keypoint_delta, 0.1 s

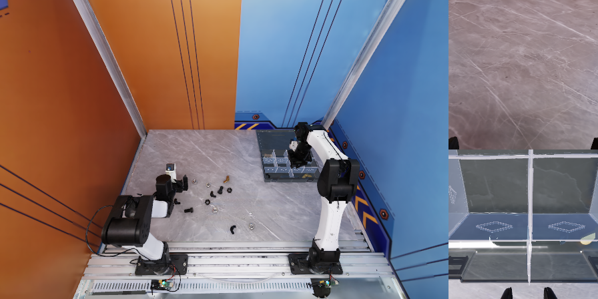R 357 772 540, -1 100 -1, 100 1 0, 26. L -250 805 500, -2 44 90, 100 5 0, 95. Camera 875, 0 76 65, 100 0 0

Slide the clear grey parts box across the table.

R500500500496500500505500500 L500500500
